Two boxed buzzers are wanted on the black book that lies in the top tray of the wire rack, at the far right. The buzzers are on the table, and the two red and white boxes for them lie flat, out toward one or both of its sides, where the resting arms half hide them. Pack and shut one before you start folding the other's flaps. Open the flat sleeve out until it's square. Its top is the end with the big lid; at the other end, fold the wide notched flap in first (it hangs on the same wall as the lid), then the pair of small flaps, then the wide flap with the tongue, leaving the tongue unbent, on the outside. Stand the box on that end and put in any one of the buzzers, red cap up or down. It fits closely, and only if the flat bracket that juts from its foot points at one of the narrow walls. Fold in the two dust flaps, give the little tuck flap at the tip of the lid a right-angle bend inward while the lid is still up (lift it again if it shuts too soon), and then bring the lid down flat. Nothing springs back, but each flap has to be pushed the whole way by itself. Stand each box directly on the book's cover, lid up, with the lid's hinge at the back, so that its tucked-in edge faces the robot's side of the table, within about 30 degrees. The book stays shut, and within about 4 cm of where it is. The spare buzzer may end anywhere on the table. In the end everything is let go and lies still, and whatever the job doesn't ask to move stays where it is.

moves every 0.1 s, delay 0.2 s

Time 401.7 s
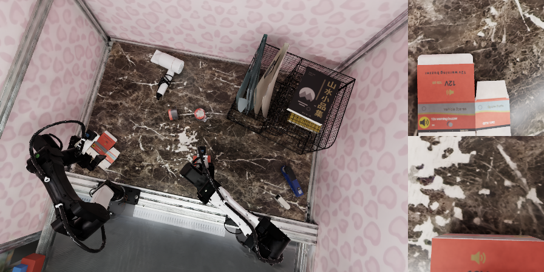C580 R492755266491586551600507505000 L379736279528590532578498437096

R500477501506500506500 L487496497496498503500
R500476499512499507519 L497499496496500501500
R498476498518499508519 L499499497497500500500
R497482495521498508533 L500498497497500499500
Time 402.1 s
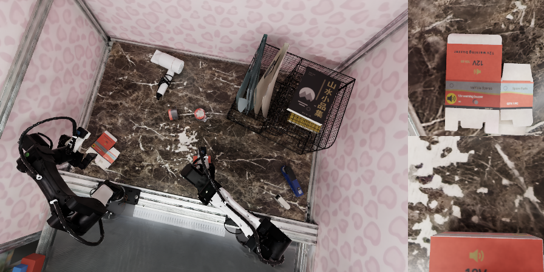C580 R494753265489583555599509506012 L372735279522592532580501440096

R497484495522498508520 L500498498
R496484496522498508530 L500498498
R495482497522498508520 L501499498
R495482501516499507510 L501500498
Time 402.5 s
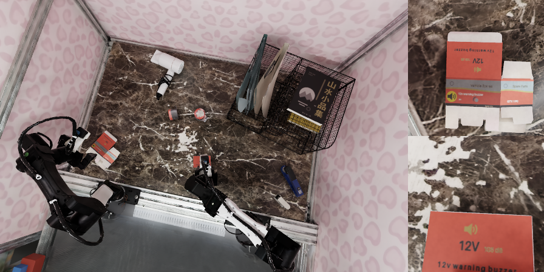C580 R495755259485573567599510512052 L372734279522593530580500440096

R495481501515499507520 L501500498
R494480502515499507520
R495484497514497506510
R495485500511498505500
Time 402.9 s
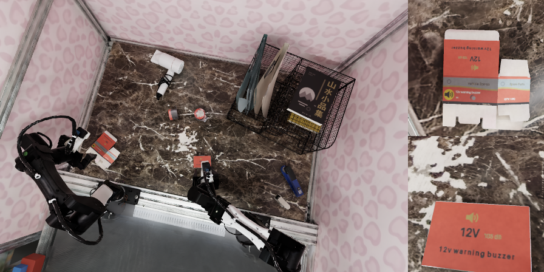C580 R495755257482565574598511515077 L372735279523593529580499440096

R495484502511499505520
R494484501511499506520
R495486498511498505511
R496487498511498505500
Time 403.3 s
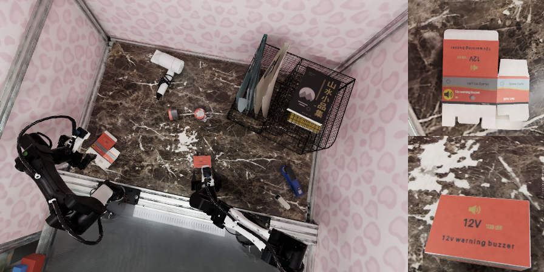C580 R496756255480559578598510518096 L372734278523593529580499440096

R495485500510498505500
R494484503508499505500
R493483504506500505500
R493483504505500505500
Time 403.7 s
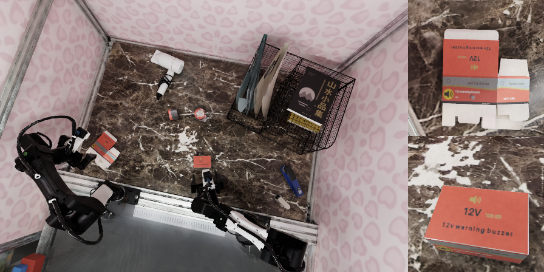C580 R497756254478554581598508521096 L372734278523593529580499440096

R494485504504500505500
R494486504503500504500
R494488503503500504500
R496492502
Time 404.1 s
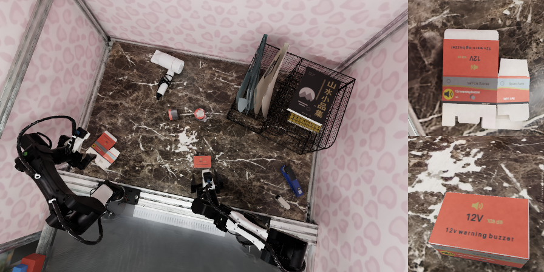C580 R496754254477552582597510521096 L372734278523593529580499440096

R496494502
R497495501
R497497501
R498497500
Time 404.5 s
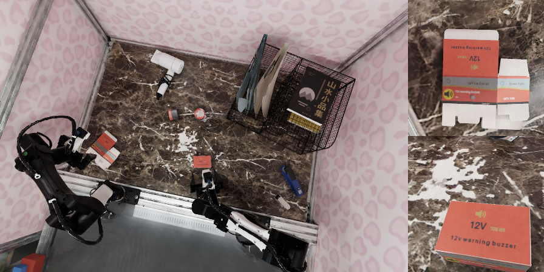C580 R495753255476550583597511521096 L372734278523593529580499440096

R498499500
hold
hold
hold
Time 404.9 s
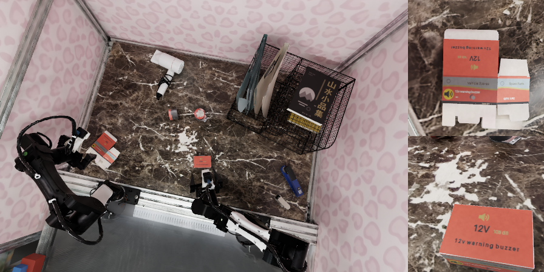C580 R495752255476550583597512521096 L372734278523593529580499440096

hold
R500503502499501499500 L502508514505500500500
R500504505498502498500 L503516526510501500500
R500506507498503497500 L505524537514502499500
R501507506498503497500 L507522532512501498500
R503510507497503497500 L509524533512501496500
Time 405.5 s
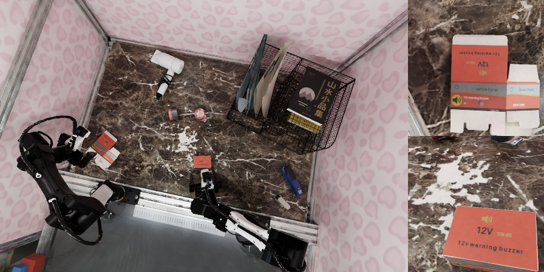C580 R493752256477550583597511520096 L373739284523591535579504439096

R503510508497504497500 L512526533512500495500
R502509509497505498500 L516531532511501493500
R501511510497505497500 L517533530510501493500
R502513512497505497500 L517534529509500493500
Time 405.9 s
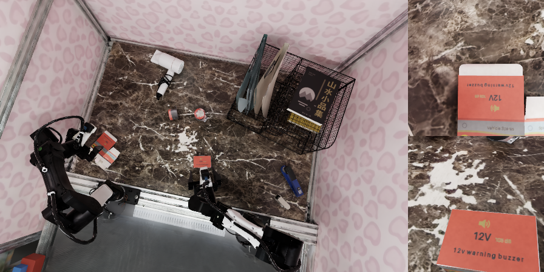C580 R493754258481552583598509517096 L376747291527587541578505438096

R503513511497505496500 L515529525508500494500
R503514512496505496500 L512528517505499495500
R502514514496505496500 L509526510503499496500
R503517516496506495500 L509527502501499496500
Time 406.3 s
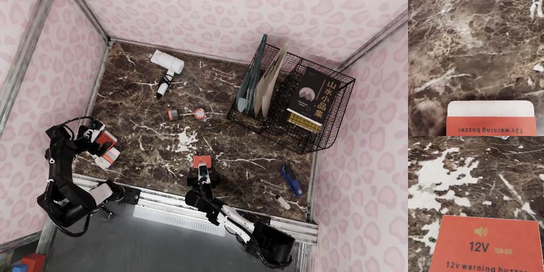C580 R493757262487554583599505512096 L380758297532584544578503437096

R503519516495506494500 L511527497499500495500
R503515510496504496500 L510518497499500496500
R503509505497503498500 L508510499500500497500
R505507500498501499475 L507504500501500498473
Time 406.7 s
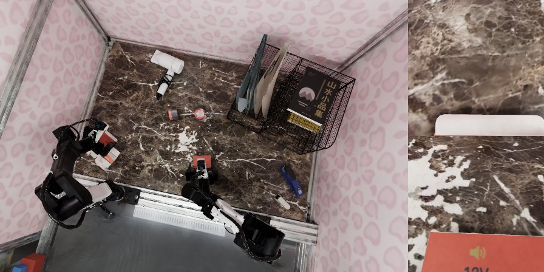C580 R493760267494557582600501507096 L381765297534584543578500438096

R505507499498501498475 L507503499501500498473
R505507499498501498486 L508504498500500497485
R505508499498501498490 L509504497500500497492
R505508499498501498490 L508503498500500497492
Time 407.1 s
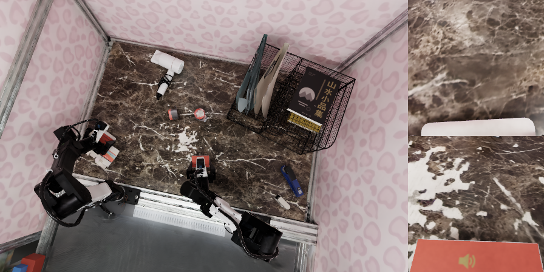C580 R493760267494557582600501506081 L381765297534583544578501438078

R505507499498501498490 L505501499500500498492
R505507498
R505507498
R508510496496500496490 L501500499499500500490
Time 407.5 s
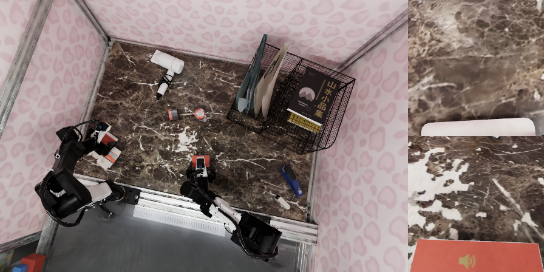C580 R493760267495556582600501506081 L383766297536582544578499438078

R511512494495500494490 L502500497
R514498493494500493490 L503495495498500499490
R518483492494500492490 L503490493496500498490
R519474492494499492490 L504487492496500498490
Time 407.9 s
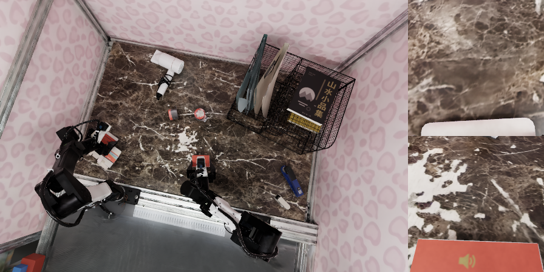C580 R493760267496557582600501505081 L383766297536582544578499438078

R527462499497500495490 L504471493496500498490
R531452507500501499490 L505457495497501498490
R541450511501502499490 L519450494494502494490
R543450511 L535451490490503489490
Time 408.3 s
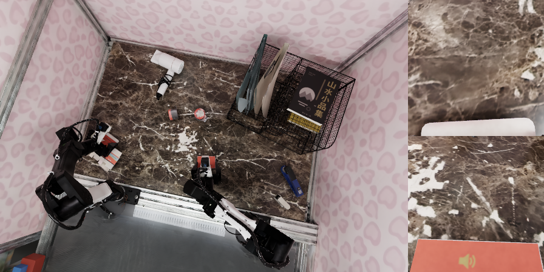C580 R503752267502562579600495501081 L385760295538583541578495438078

R538457509501498497490 L546463485486503485490
R532461508501497497490 L546472483484502484490
R524466506501496497490 L540477484485501486490
R524464508501496498490 L538476487486501487490
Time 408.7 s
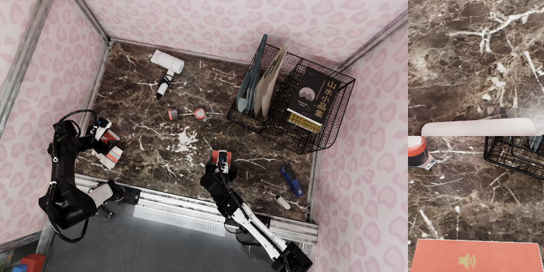C580 R519740271508562578600495494081 L396748294548582532573482434078

R524462509503496499490 L538474489487501487490
R524460510504496499490 L537474491488501487490
R523459510505495500490 L537474491488501487490
R523458510505495500490 L537475491488501487490
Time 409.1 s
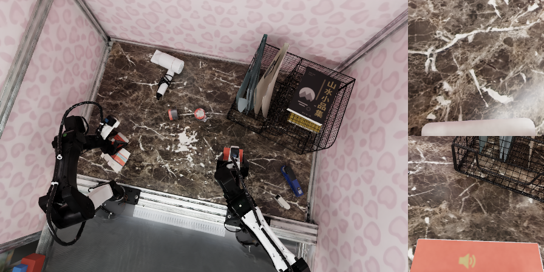C580 R531732274513563576599493490081 L410742291560577519567464435078

R522457510505495500490 L537475491488501487490
R522456510506495500490 L538476492487501487490
R522455511506495500490 L538476493487501487490
R523456511507495500490 L537476494487501487490
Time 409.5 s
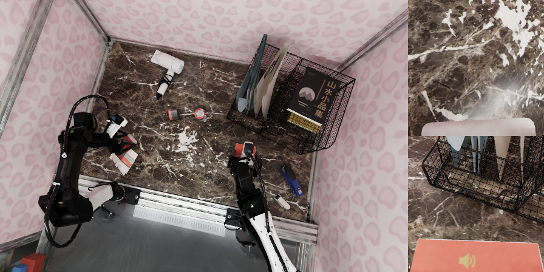C580 R541725276515564575599493487081 L421737288569572510560451436078

R523455511507495500490 L537476494487500487490
R523456511507495500490 L537475495487501487490
R522457511506495499490 L538475495488501487490
R522457512507496500490 L537475497489501486490
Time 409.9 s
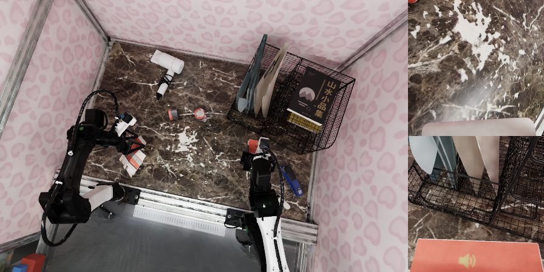C580 R553717279517564575598494482081 L433731286577564499551437441078

R523457513507496500490 L537475498490501486490
R524457513507497500490 L537474501491502486490
R513464510507495499490 L527479504494501490490
R513464512507496499490 L527478505495501490490
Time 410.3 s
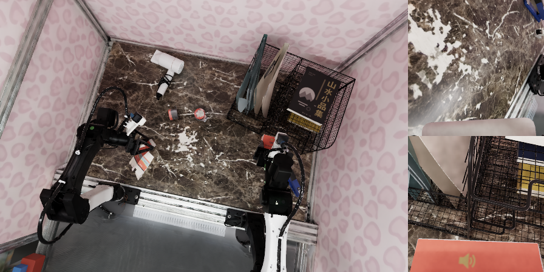C580 R566708282521564574597497476081 L446725282585552488539424448078

R516464514507497499490 L529477504495501489490
R525460518507499499490 L536475503495503487490
R518464515508498498490 L528478505497502489490
R516465516508497497490 L529477506498502488490
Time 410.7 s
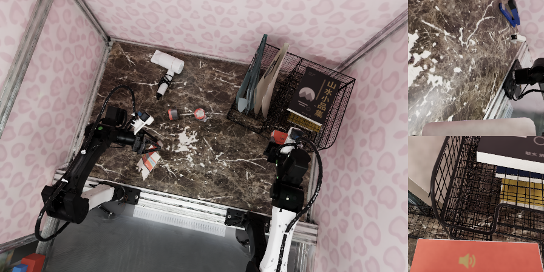C580 R573703285522564573596499473081 L454721281588544483531418453078

R518466519507498497490 L531475506498502487490
R525462525507499497490 L538473504498504485490
R518466520507499497490 L528479503498503489490
R516469520506498497490 L528477503498502488490
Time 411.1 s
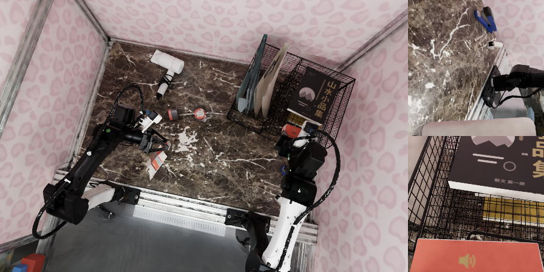C580 R584698291525564572595500468081 L465715280592531477518412455078

R516470522506498497490 L530474502499502487490
R524467528506500497490 L536470499499503484490
R516472522506499497490 L527472501501502487490
R505474513507497496490 L513483502496499495490
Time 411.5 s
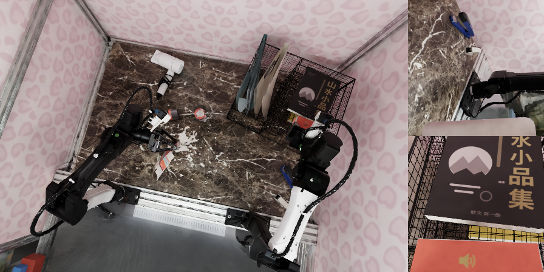C580 R591695297526565571594501465081 L474712279594521472509409460078

R497475506508496495490 L501497501490498503490
R502471510508497495490 L505501498488499503490
R507469515508498496490 L510499497489500501490
R510468518508498496490 L515496498491500498490
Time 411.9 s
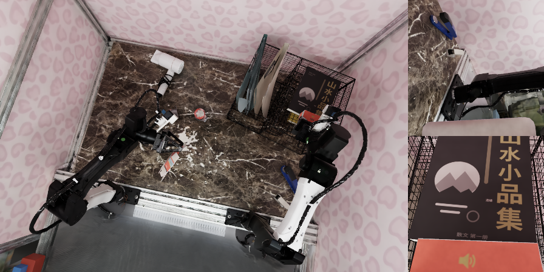C580 R594694300527565571593501464081 L477709277594517470507405470078

R509472517507498496490 L515494499494500497490
R505476513506497497490 L514492502496499496490
R503476511506497497490 L512490504498498496490
R502476510506497497490 L511491504499498496490
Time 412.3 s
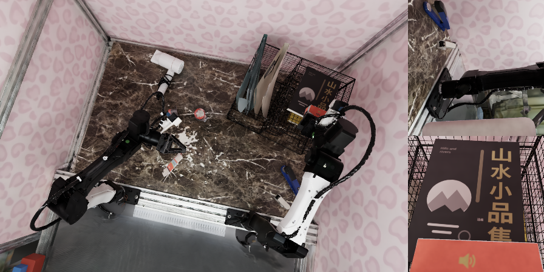C580 R598692304529564571593501462081 L481709275593513466506402480078

R500476509506497496490 L509493505500498496490
R500476509506497496490 L508495505500498497490
R500476509506497496490 L508497505499498498490
R500476509507497496490 L507497505
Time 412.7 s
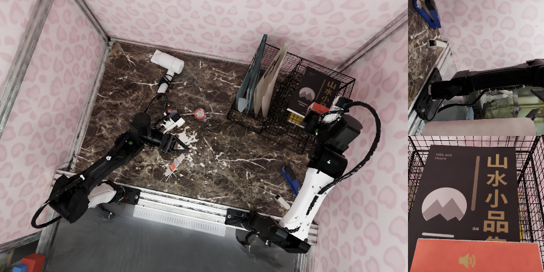C580 R601691306529565571592501462081 L483708274593509465504401485078

R499477507507497496490 L506497505501498498490
R497478505507497496490 L504498506502497498490
R496478505507497496490 L503498506503497498490
R496478505507497496490 L503499506503497498490
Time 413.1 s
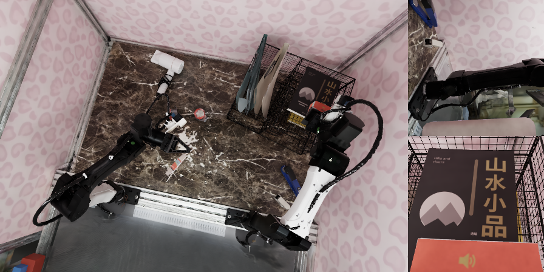C580 R601691307529565571592501461081 L484707274593508464504401487078

R496478505507497496490 L503498506504497498490
R496478505507497496490 L502499505503497499490
R497480504506498496490 L502500504503498499490
R498483503505498497490 L501500503
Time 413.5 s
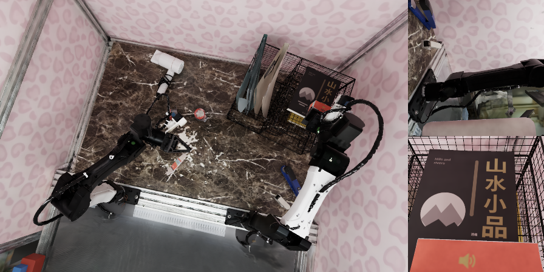C580 R601689307529563572592501462081 L485707275594507466503401486078

R499488500503499498490 L501500502
R498492499
R498496498
R499498498
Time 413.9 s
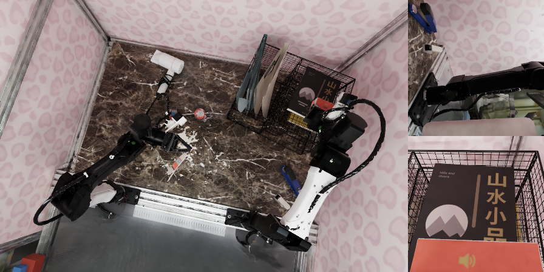C580 R601686308529560575593501463081 L485707275594508467502401484078

R499499499
hold
hold
hold
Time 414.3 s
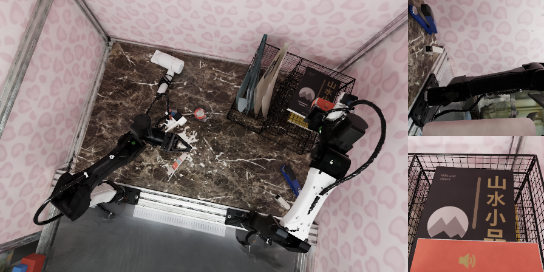C580 R601685308530559575593500463081 L485707275594508467502401484078

R504506514
R508511527500500499490
R513517540
R513524535
R514529536
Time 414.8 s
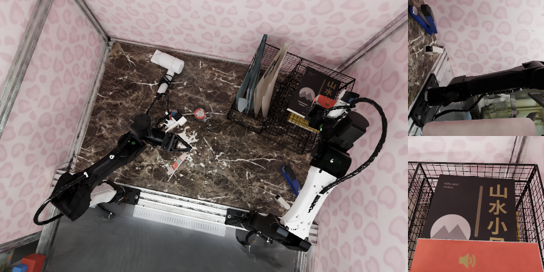C580 R602684315529557577594500465081 L485707275594508467502401484078

R514527536
R516524542500501500490
R513522533
R513528531
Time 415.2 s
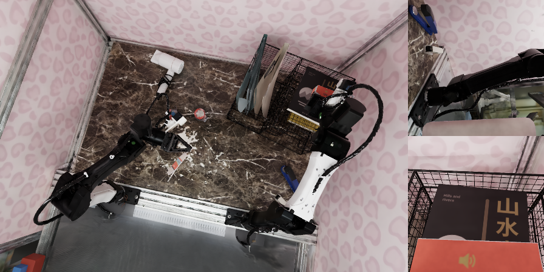C580 R605690325528557577594500466081 L485707275594508467502401484078

R513530533
R511524530
R509529523
R507531514498502501490
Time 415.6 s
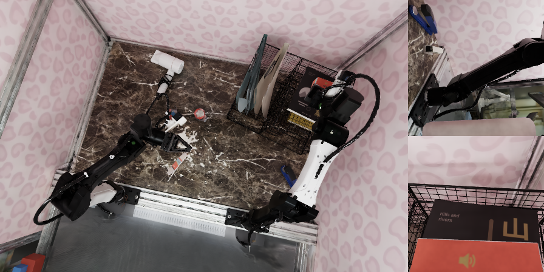C580 R607695334528557578594500467081 L485707275594508467502401484078

R507532509498502502490
R506540507496502503490
R505538504495502503490
R505531503496503503490
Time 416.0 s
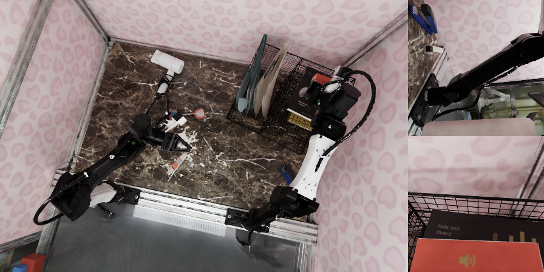C580 R608699335528557578594500467081 L485707275594508467502401484078

R505524503497503502490
R505522503497503502490
R504522502496502502516
R504522502496502502516
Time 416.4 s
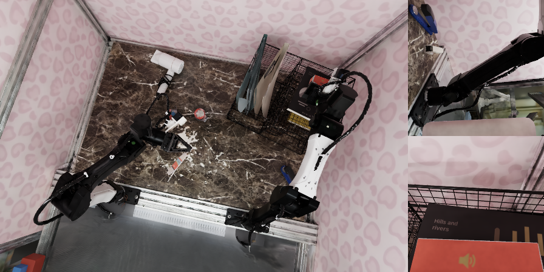C580 R608700336528556578594500467081 L485707275594508467502401484078

R503522502496502502512
R503521501496502502500
R502517500496501502500
R500509500
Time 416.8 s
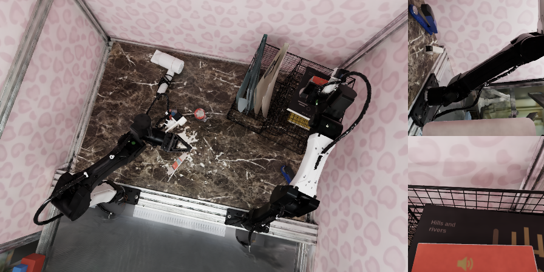C580 R609704336528558576594500465096 L485707275594508467502401484078

hold
R499498498
R497493492
R494487485
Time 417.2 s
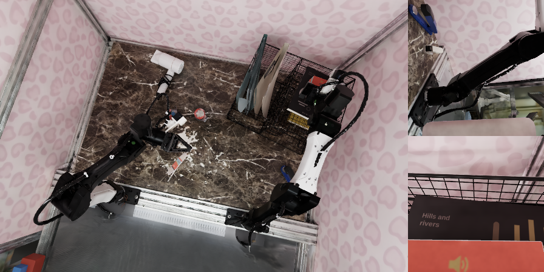C580 R609706337528559575594500465096 L485707275594508467502401484078

R492482479501500500500
R490474473
R488466470503500499500
R486465470503499500500
R480467467502497504500
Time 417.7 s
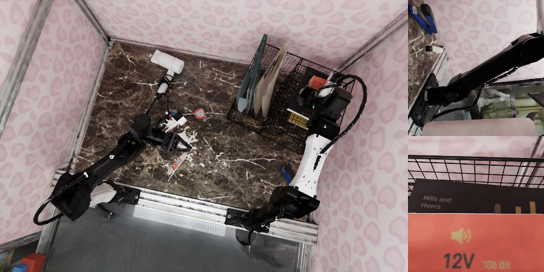C580 R606704331528561574594500465096 L485707275594508467502401484078

R476470464500494507500
R473472464499493509500
R468479462499490514500
R463485460499488517500
